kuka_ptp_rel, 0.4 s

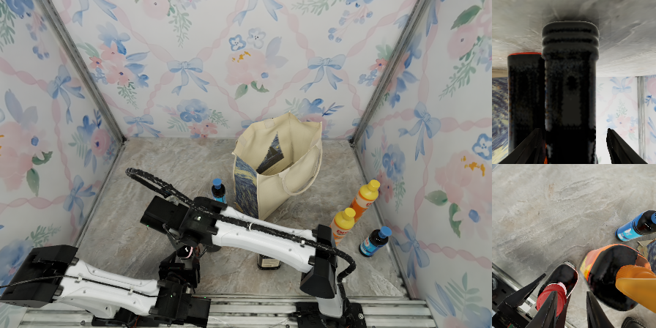R joints 75 111 115 -67 22 33, 182 119 230, 46 30 -84, 58 -81 3, 27. L joints -93 76 34 -56 -64 81, 140 138 99, 89 1 -45, 0 100 1, 64. Camera -112 -52 856, 64 1 -77, 1 -100 0

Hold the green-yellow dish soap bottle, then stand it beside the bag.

R: PTP_REL {A1 -2.95, A2 -6.28, A3 0.03, A4 -9.15, A5 -8.56, A6 11.05}
R: GRIP(26.4)
L: PTP_REL {A1 -8.94, A2 5.89, A3 5.73, A4 -17.74, A5 3.59, A6 -20.17}
L: GRIP(64.5)
